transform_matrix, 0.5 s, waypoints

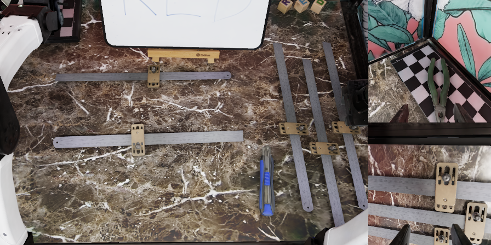R 338 -426 81, 16 -5 -99, -99 -3 -15, 44. L 583 375 143, 54 66 -52, 81 -58 10, 50. Camera 3 -14 839, 38 -2 -93, -1 -100 2
right matrix: 0.020 -0.988 0.155 0.338 -0.998 -0.028 -0.052 -0.426 0.056 -0.154 -0.987 0.081; gripper: 0.044
left matrix: 0.239 0.809 0.537 0.583 0.477 -0.579 0.661 0.375 0.846 0.098 -0.524 0.143; gripper: 0.050

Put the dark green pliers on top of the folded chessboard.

done
